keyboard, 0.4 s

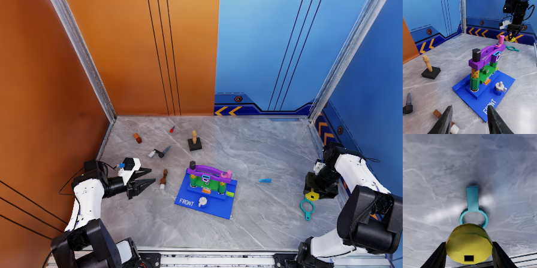R 437 785 365, -2 100 -3, 94 1 -34, 50. L -193 667 381, 86 25 45, 46 0 -89, 44. Camera 872, -1 75 66, 100 1 0

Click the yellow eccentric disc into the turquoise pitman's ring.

R> a2 f35 s19 k1 x43 L> x1
